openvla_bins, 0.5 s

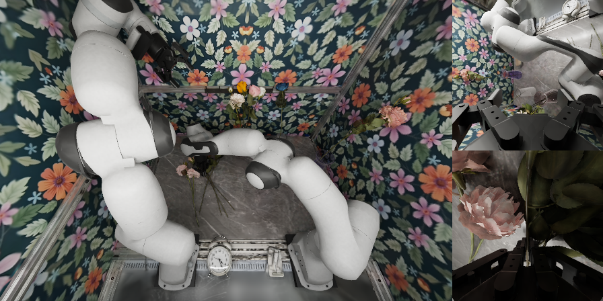R -143 146 1010, 11 87 47, 74 -39 55, 5. L -158 -272 602, 64 67 37, -74 41 54, 85. Camera 916, 0 -61 -79

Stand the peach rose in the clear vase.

142 95 88 157 120 144 1 128 128 128 128 128 128 255
